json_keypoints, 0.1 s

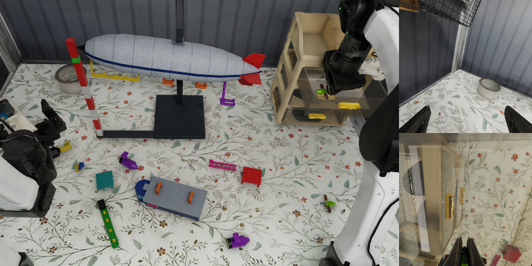R 420 -377 198, 19 -14 -97, -98 -4 -19, 5. L 376 368 152, 90 44 3, 42 -89 19, 88. Camera -122 2 696, 63 -6 -78, -4 -100 5
{"right": {"points": [397.5, -360.7, 314.7, 432.4, -376.6, 200.3, 408.3, -377.5, 195.7]}, "left": {"points": [268.1, 315.2, 148.6, 398.8, 319.9, 162.8, 353.2, 415.3, 142.0]}}

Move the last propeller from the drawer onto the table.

{"right": {"points": [373.2, -357.1, 354.8, 421.1, -372.7, 245.5, 402.1, -373.7, 239.1]}, "left": {"points": [268.1, 315.2, 148.7, 398.8, 320.0, 163.0, 353.1, 415.4, 142.2]}}
